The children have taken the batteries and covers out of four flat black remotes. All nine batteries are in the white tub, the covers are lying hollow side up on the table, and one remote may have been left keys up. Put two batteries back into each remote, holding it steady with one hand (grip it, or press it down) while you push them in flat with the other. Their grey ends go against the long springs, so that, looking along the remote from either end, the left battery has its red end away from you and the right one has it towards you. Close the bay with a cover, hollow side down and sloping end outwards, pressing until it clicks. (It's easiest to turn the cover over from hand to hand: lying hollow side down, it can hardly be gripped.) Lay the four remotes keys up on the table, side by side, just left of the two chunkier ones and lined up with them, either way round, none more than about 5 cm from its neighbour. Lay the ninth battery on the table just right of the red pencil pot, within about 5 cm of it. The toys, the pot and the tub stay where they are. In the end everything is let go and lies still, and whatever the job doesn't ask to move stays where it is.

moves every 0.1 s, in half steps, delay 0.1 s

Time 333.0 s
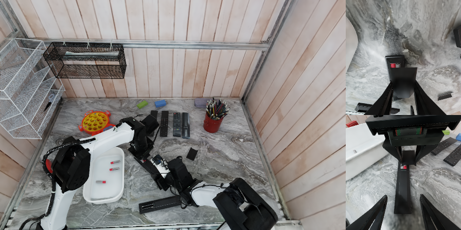C550 R492710341440558555566497575066 L476711360507600506567491574040

R499496506 L486510488495498506500
R496494505 L488506491496498505500
R498496504 L492504493
L495500496
hold
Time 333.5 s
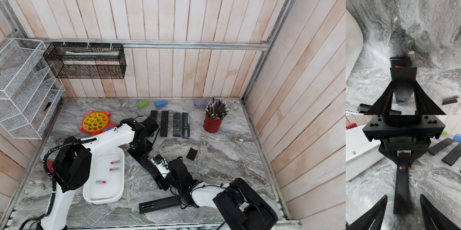C550 R492709342440557557567497574066 L474713358504600504566495575040

hold
R500504500
R500506500
R500506500
R500504500
hold
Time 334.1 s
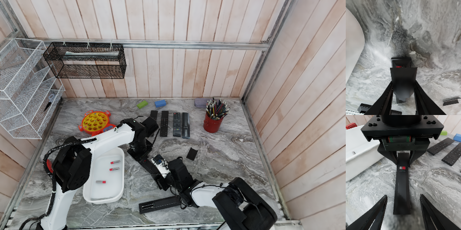C550 R492710342440557556567497574066 L474713358503600503566495575040

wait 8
R500512497496500498500 L500502500498502501500
R502522496494500495500 L500508500
R502530493492502493500 L499510498497502502500
R502528493492502493500 L499512498495502504500
R501520494495502496500 L499512498495502504500
R502516496493502498500 L499516498495502504500
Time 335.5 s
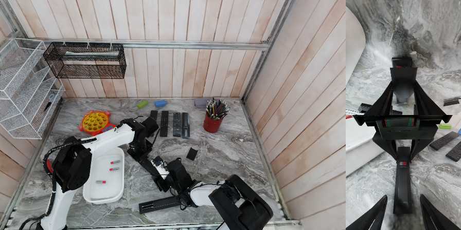C550 R493714341442560555567497574066 L474713358503600503566496575040

R502518496493502498500 L501516502
R502520496493502498500 L501516502497502502500
R502516496493500498500 L503516500
R500512497 L503518500
R500510497 L501516502497502502500
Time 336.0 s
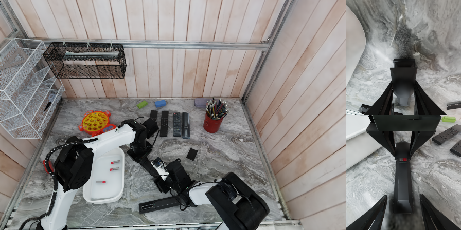C550 R493717340444563553567498574066 L473715357501600501566499575040

R502510499 L501514502
R502506499 L501514502
L504510502
L504510502
L502510503
